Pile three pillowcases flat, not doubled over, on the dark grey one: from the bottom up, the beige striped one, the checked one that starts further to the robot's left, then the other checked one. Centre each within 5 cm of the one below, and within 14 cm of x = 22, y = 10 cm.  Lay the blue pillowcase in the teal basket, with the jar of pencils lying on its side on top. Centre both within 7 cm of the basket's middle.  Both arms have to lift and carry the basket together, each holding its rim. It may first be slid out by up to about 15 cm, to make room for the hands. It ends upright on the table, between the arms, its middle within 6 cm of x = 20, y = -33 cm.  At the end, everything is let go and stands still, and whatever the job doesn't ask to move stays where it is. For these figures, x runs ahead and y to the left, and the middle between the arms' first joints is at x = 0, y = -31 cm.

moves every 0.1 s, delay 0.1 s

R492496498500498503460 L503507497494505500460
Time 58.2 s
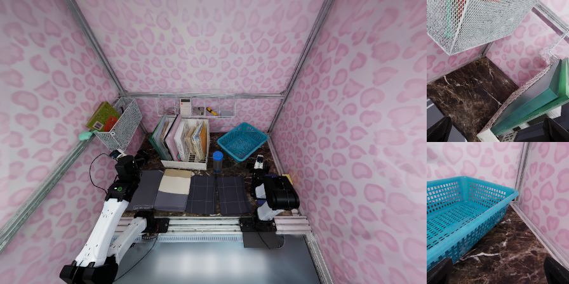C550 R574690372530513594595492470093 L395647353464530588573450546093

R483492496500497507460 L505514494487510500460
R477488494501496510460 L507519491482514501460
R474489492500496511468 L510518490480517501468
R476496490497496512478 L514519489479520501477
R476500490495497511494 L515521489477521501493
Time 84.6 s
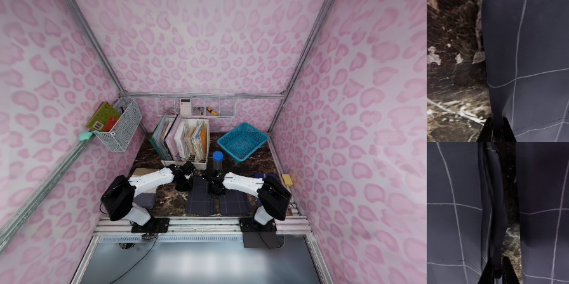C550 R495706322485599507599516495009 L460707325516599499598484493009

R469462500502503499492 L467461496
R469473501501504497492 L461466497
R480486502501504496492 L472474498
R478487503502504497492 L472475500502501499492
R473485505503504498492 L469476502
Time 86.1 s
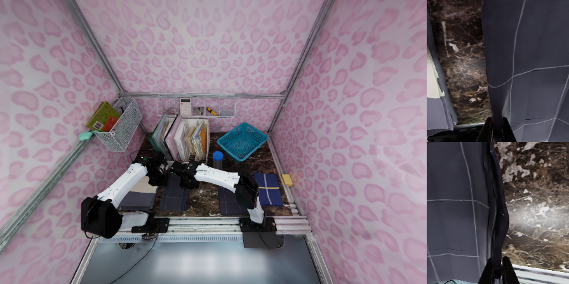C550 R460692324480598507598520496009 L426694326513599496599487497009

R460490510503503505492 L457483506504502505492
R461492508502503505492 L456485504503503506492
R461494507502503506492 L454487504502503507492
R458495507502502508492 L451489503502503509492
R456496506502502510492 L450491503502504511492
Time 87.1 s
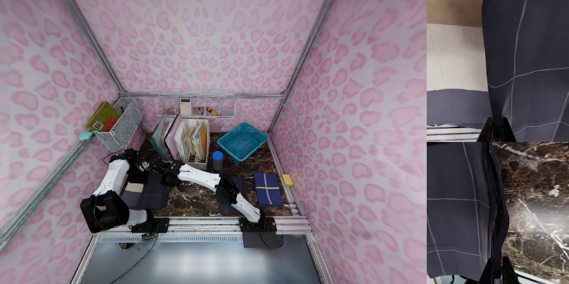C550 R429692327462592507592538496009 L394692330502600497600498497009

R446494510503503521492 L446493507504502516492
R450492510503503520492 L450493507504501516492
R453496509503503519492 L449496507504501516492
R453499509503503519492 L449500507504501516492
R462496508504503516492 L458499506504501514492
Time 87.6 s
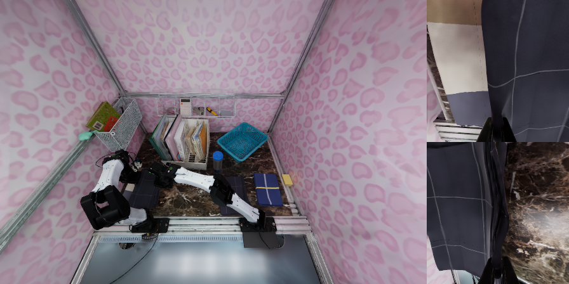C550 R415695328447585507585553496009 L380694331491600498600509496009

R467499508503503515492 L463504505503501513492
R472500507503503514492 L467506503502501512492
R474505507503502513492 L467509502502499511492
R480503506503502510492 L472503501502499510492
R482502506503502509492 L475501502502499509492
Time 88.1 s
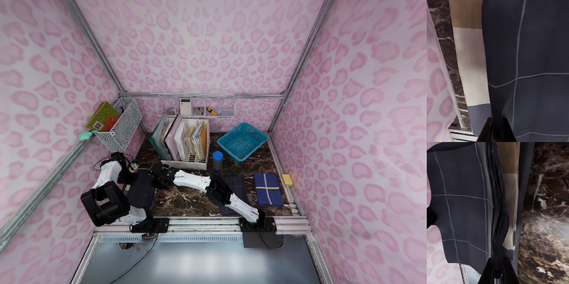C550 R406700329437578508578563496009 L370700332483599500598517495009

R484502505503502508492 L477501502502499509492
R486505504502502507492 L479503501502498508492
R487506504502502506492 L480503500501498507492
R488506504502502506492 L481501500501499507492
R488505504502502506492 L481501500501499507492
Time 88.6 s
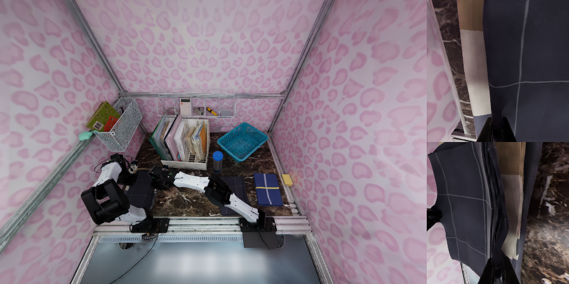C550 R404702330435575509575566496009 L367703332481598500598519495009

R489506504502502505492 L482501499501499507492
R488504504502502506492 L482500499501498507492
R489502504502502505492 L484498499501498506492
R490500504502502505492 L486496498501498506492
R490498504502502505492 L487494498501498505492
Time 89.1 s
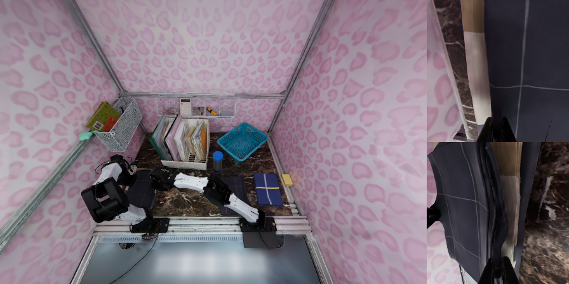C550 R404705330434574509574567496009 L365706333479598500598521494009

R491497504502502505492 L488494498501498505492
R491497504502502504492 L489493498501498505492
R492497504501502503492 L490493498501498505492
R495498504501502502492 L491494498501499504492
R496495504501502502492 L494494498501499503492
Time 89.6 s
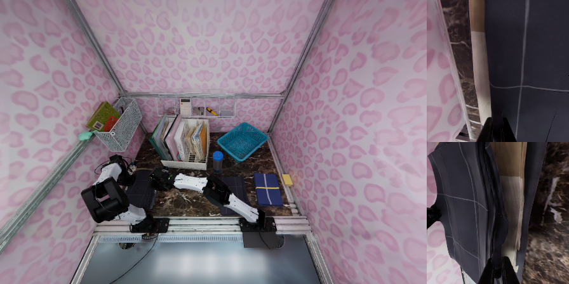C550 R402707329432573509573568496009 L363706332477597500597523495009

R496491504502502502492 L496495499
R498491504 L498495501
R499494504 L499497501
R502498503 L499498501
R502500503
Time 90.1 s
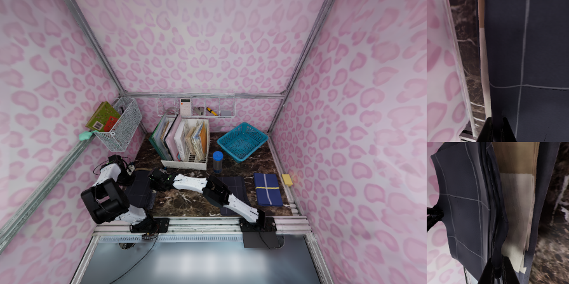C550 R401704329431571510571570497009 L362705332475597501597525495009

R502500503
R502500503
R502500503
R502500502
R502500502
R502500502
R502500502
R501499502
R501499502
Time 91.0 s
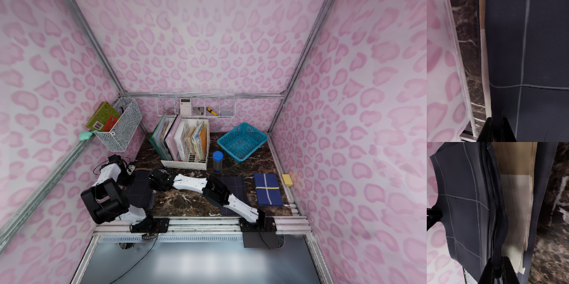C550 R401705329431572511572569497009 L362704332475597501597525495009

R501499502
hold
hold
R500499501500500501523 L500500500500500500523
R500499501500500501523 L500500500500500500523
R500499499499499501518 L500500501500500500518
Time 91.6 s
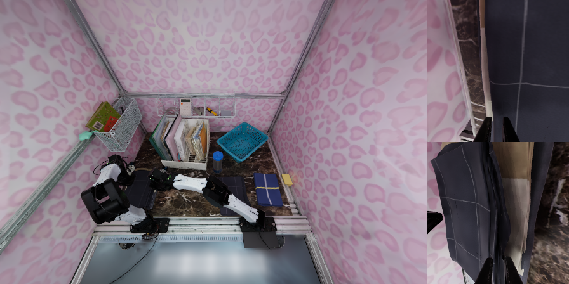C550 R402705331432572514572569496022 L362704331475597500597525495021

R498500491497496501500 L499500504
R497500485497494501500 L499500505
R497500486497494501500 L499499505
R509487488497495501500 L503487505
R522475490498496500500 L507475505
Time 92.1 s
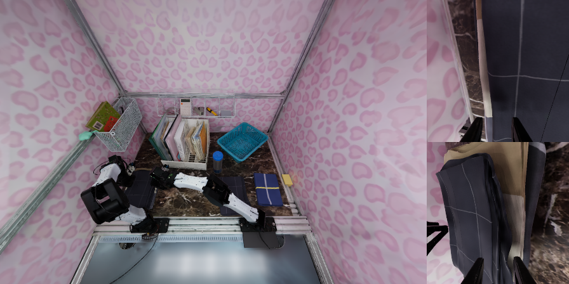C550 R402705334432572515572569494031 L362704330475597499597525495031

R534467492500497498500 L516471503502500498500
R536456495501497498500 L526475498501500496500
R535461496502497498500 L530484493498499493500
R541479496501497493500 L537493490497498491500
R547498494501496487500 L541497490498497489500
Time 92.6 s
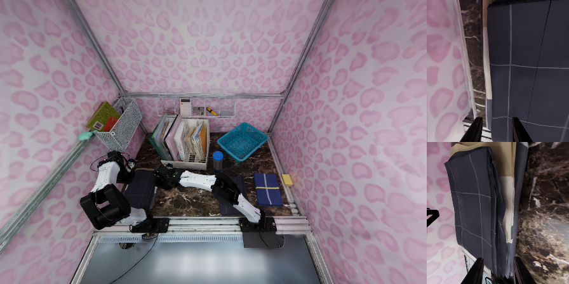C550 R413694329433573512573568496031 L367694332475597502597525497031

R551507492500496483500 L546500489499497488500
R541506493500496486500 L538502489499497489500
R543503493501496486500 L539505487498497489500
R546501494501496486500 L541508486497496488500
R553502493501497484500 L547507486497497487500
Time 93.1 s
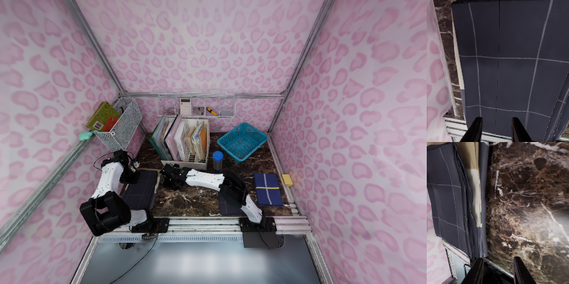C550 R428696326444582508583556499031 L380692330483599503599517500031

R544500495502497487500 L539506487497497489500
R545501496502497486500 L539506487497496489500
R548503495502497485500 L540506486496496488500
R555505494502497483500 L545506485496496487500
R544503496501498486500 L535506487496496489500
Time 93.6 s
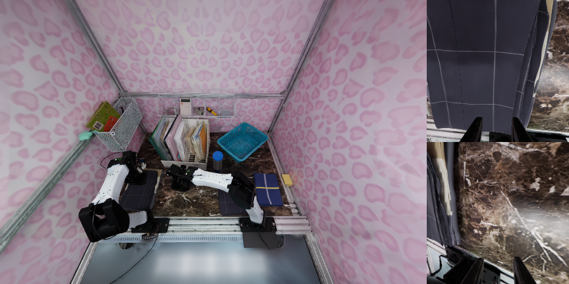C550 R443696323456589507590544503031 L393692328493600504600507502031

R544501496501498487500 L536506486496496490500
R546502496501498486500 L539506486496496490500
R548504496501498486500 L539506487496497490500
R550502497502498487500 L541506486496497490500
R553502497502498487500 L543507487496496491500
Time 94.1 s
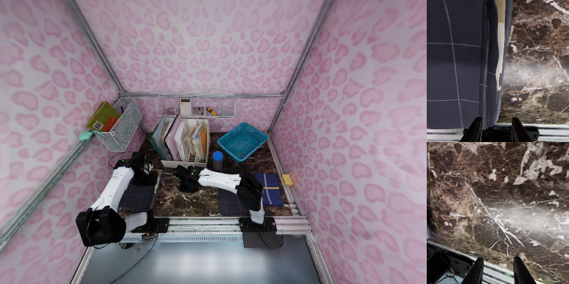C550 R458697321467594506594533505031 L406691326503600504600497504031

R542501498501498489500 L534508488496497493500
R541500499501498491500 L534508489496496494500
R543502499501498491500 L535508491496495494500
R551504498501499491500 L543509491497497494500
R551501499501499492500 L544509492497497495500
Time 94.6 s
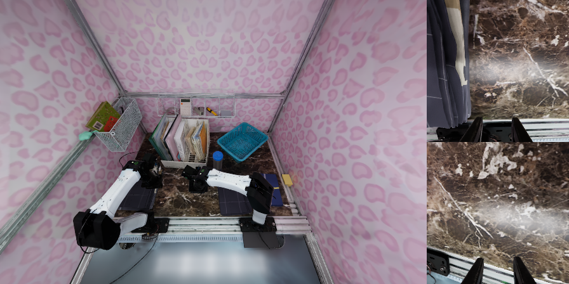C550 R472698320475596506597525506031 L421692323509600502599491505031

R550500500501499493500 L545510494498496496500
R550501500501499493500 L545511495498495496500
R551502499500498493500 L546512496497495496500
R552502498500498493500 L546513496497494497500
R541502498500498494500 L535511497497495498500
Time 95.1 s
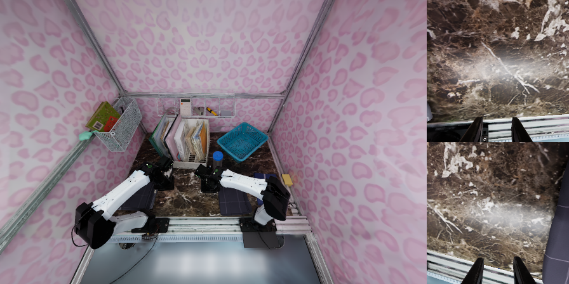C550 R491697321478597508597522506031 L440694320513599502599487504031

R540503497499498494500 L535509499498495497500
R542504496499498494500 L538507500499495497500
R543505496498498493500 L540506500499497497500
R544504495498497494500 L544506501500498497500
R543505495498497494500 L545506502500497497500
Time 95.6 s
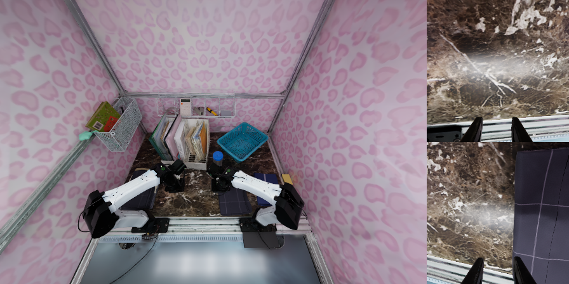C550 R503698322480597510598520505031 L452697319515599500599485506031

R546507493497497494500 L549507501500498497500
R536506492497497495500 L537506501500497498500
R534506492497496495500 L536506501500497498500
R536507492496496496500 L538506501
R541508492496497496500 L544507500
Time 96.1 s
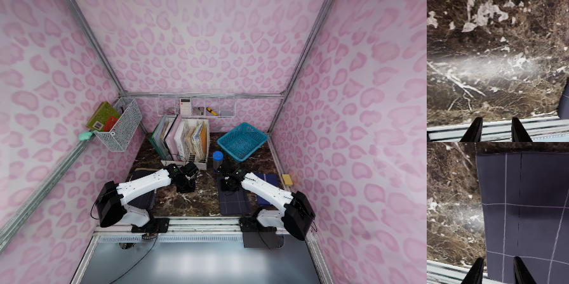C550 R516699323482598511598517505031 L468698319518598500598482507031

R542507491496496496500 L547508500500499499500
R541507490496495496500 L546508500
R534507490495495496500 L537508500
R534508489495495496500 L538509500501499499500
R534508489495494497500 L538509499
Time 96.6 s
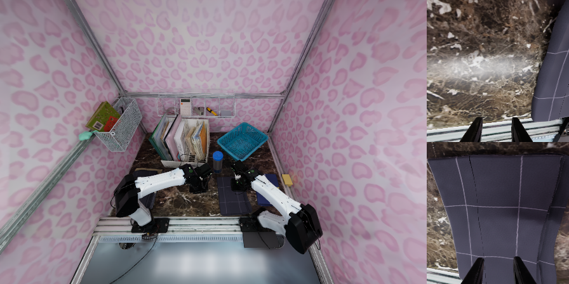C550 R532701324485598512599515504031 L486700318520598500598480508031

R528507489495495497500 L531509500
R525506488495494498500 L530509500
R522506488495494498500 L526509499
R522506488494495499500 L527509499
R516505488494496499500 L518510497
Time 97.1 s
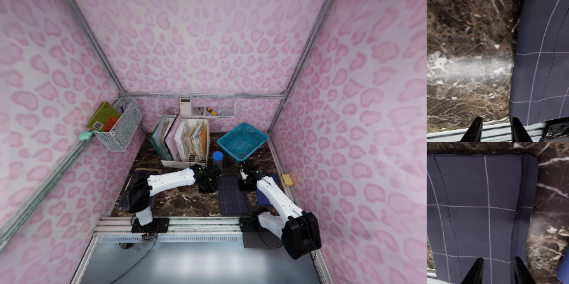C550 R542702325487598512599513504031 L498700319522598501597478508031

R512504487495495499500 L513510497500500502500
R510505487495496500500 L510510497
R510505487494497500500 L512510497
R509504488494497500500 L512510497
R507504488494497500500 L511510497
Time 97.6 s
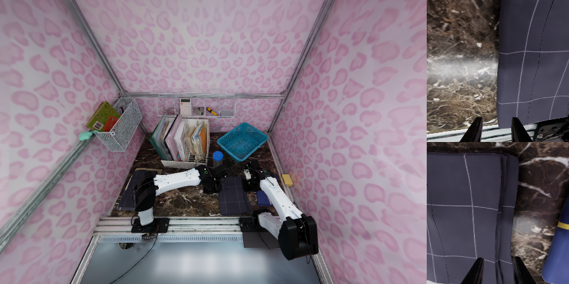C550 R548703325487598513599512506031 L504701318523597501597477509031

R507504487494497500500 L510510498
R507504487494498500500 L509510497
R506504487494498501500 L508511497500501503500
R503504487494498501500 L504511496500501503500
R501504487494498501500 L501511496500501504500
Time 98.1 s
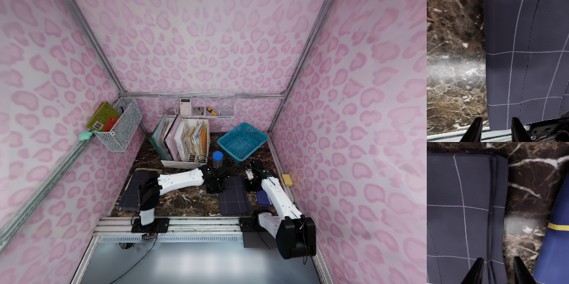C550 R551703325488598513599511506031 L508701319524597502597476509031

R499503487494498501500 L500510497500501503500
R499503487494498501500 L500510497500502503500
R499503487494499501500 L500510497500502503500
R499503487494499501500 L500510497500502503500
R499503489495499501500 L500509497500501503500
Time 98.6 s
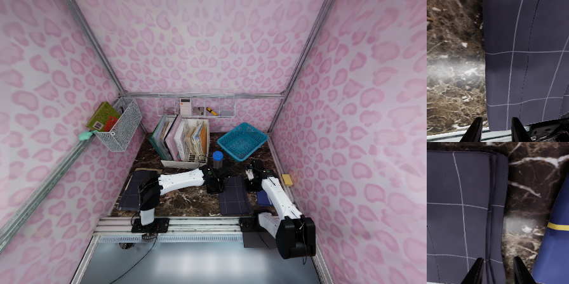C550 R551703324488599512599511508031 L508701318523597502597477509031

R499502492496500501500 L500506498
R500501496 L500502499
hold
hold
hold
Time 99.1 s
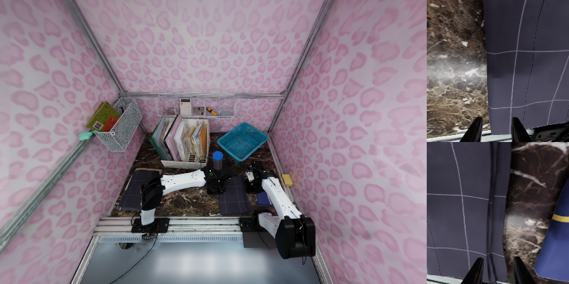C550 R551704322487599508599513507031 L508703318521598502597479508031

hold
R500512502 L501512501
R499521502 L501522502499501500500
R499522503 L501525503
R499519507 L499528502
R499516511505501500500 L500524502
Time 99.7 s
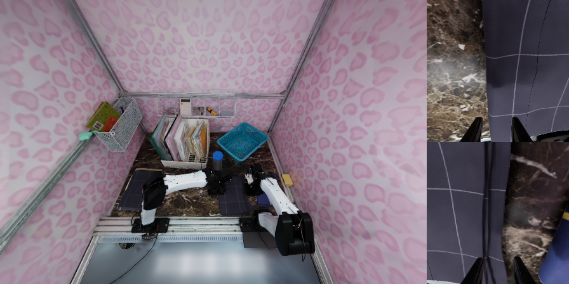C550 R551711320487599503599513507031 L509709318520598501598480508031

R499516510504501500500 L501521502
R499512509504501500500 L500518502
R499509510504501500500 L499516501
R499508509504501500500 L498515501
R500509507503501500500 L498515501
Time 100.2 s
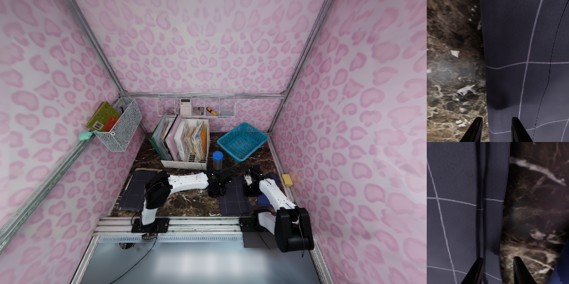C550 R551716321487599505599513507031 L509714318521598501597479508031

R500509506 L498515500
R500509506 L497516500
R499507506 L497514500
R499506505 L496511500
R500506505 L496508500
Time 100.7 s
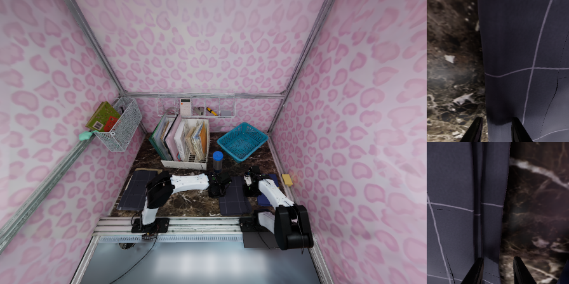C550 R551718321487599505599513507031 L510717318521598502597479507031

R500505505 L496507500
R500505505 L495507500
R500505505 L495507499
R500505505 L495507499
R500505505 L495506499
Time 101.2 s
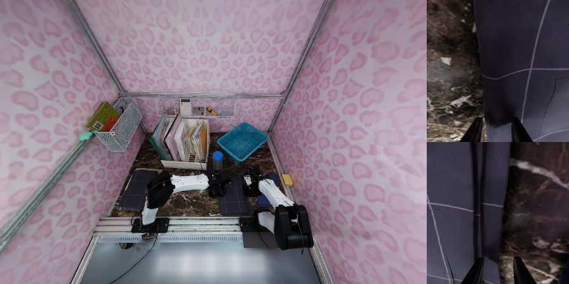C550 R551718321487599505599513507031 L510717318522597502597478507031

R500505504 L495505499
R500505505 L495505499
R500505504 L495505499
R500505505502501500469 L495505499500500502469
R501505505502501500469 L495504499500500502469
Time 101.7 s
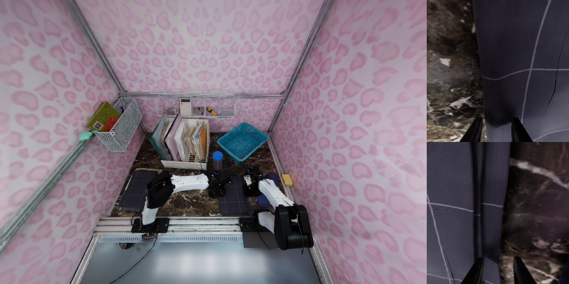C550 R551718321487599506599513507022 L510718319522597501597478507022

R499505504502501500487 L497505499500500501486
R497503503502500501492 L500506499499500501492
R497503503502500501492 L500505499499500501492
R497503502501500501492 L500505498499500501492
R497503503 L500505498
R497503503 L500505498
R497503503 L500505498
R497503502 L500505498
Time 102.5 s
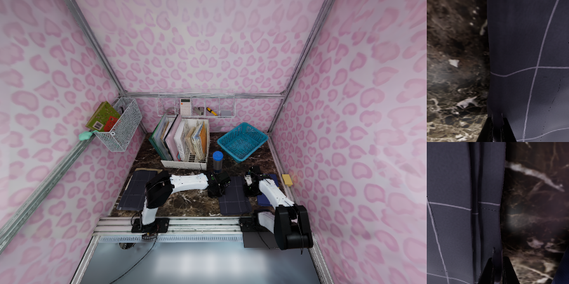C550 R552718321488599506599512507009 L509717319522598502597478507009

R497503503 L500505498
R497503503 L500505498
R497503503 L500505498
R497503503 L500505498
R495489501 L500493498
R493476500 L500482497
R488461500502502501492 L498468497
R484450499502503501492 L497455498
R478453497501504501492 L490449499500501499492
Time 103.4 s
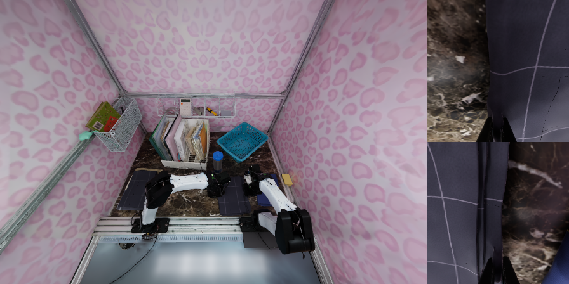C550 R549709321487599506599512509009 L508715318519598500598481507009

R474459497500504501492 L482447498
R470470497500505500492 L471452498
R469477498500506499492 L467459498
R467483499500507499492 L460470498500501500492
R467487500500508498492 L459475498500502501492
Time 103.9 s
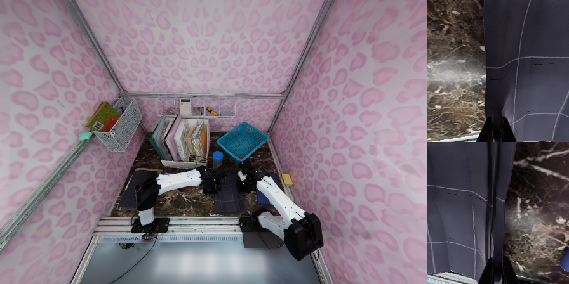C550 R536698320485599507598515511009 L501704319520598500598480507009

R465488501500508498492 L457476500
R462487503501508498492 L456474501
R473489505502508499492 L468476502
R472489505503507499492 L469476502503501499492
R469489504503507499492 L466478502503502499492
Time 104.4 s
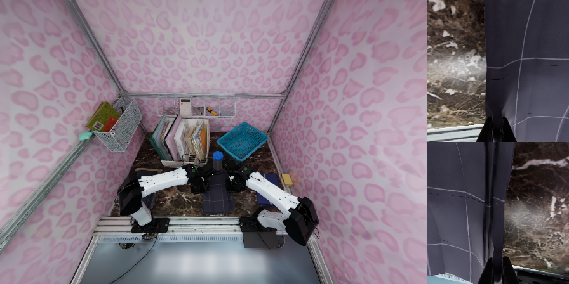C550 R522695319486599505599513507009 L484699318518598498598482506009

R466488504503505499492 L464480501
R462487505503505500492 L460478501502501500492
R461487504503506500492 L459477501
R458486504503505500492 L457478500
R457487503503505500492 L454479500502502500492
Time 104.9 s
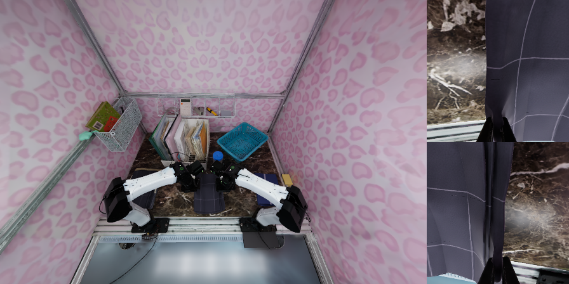C550 R508692320487599506599512506009 L471696319517598499598483505009

R457487502502505500492 L454479499502503500492
R464489502502505500492 L460481498502503501492
R464489502502505500492 L460482498501503501492
R463490503502504500492 L458484499501504501492
R468490503502504500492 L462486499501503501492
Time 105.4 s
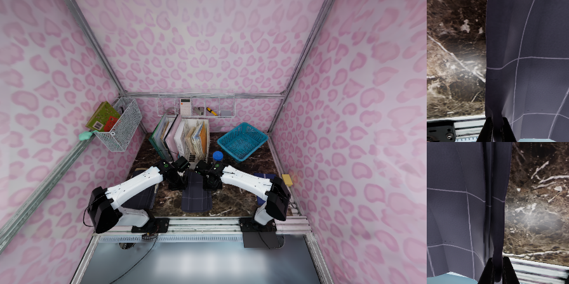C550 R491689320486599506599514504009 L455692320516599499599484505009

R466492503502503500492 L461485499502504501492
R465492504502503501492 L460486500502505502492
R472493504502503501492 L469487499501504501492
R471494504502503501492 L468488500502504501492
R468494504502503501492 L466488501502504502492
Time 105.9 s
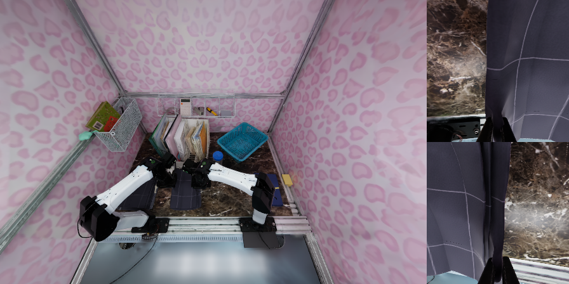C550 R477687322484599507599516502009 L440690323514599498599486504009

R459492506502503503492 L458487503502503502492
R457494506502502503492 L457486503502504502492
R460495505501503503492 L458486502502506503492
R462494505501503503492 L460485503503506503492
R464494504501503503492 L463483503503507503492
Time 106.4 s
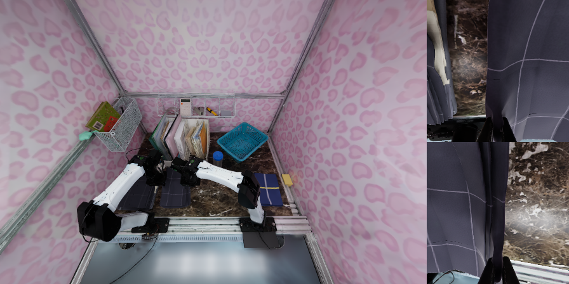C550 R460685325480598507598520501009 L423689326512599498599488505009

R465494504501503502492 L465483503503506503492
R466495504501503503492 L467485503502506504492
R467496503501503503492 L467486502502506504492
R467498503501503504492 L465487502502506505492
R463498503501503506492 L461487502502505506492
